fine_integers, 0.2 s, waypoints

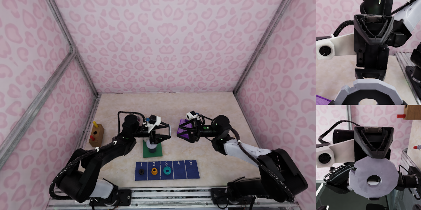R 240 -49 256, -1 100 2, 0 2 -100, 82. L 245 15 248, 1 -100 -3, -100 -1 4, 61. Camera -115 61 884, 64 0 -77, -1 -100 -1
24039,-4850,25583,-15535,-41,57,8213,24499,1470,24831,12592,-11940,11680,6123

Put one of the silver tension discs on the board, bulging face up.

23969,-4856,25579,-15640,14,63,8148,23833,1695,25463,12135,-12181,12021,5618
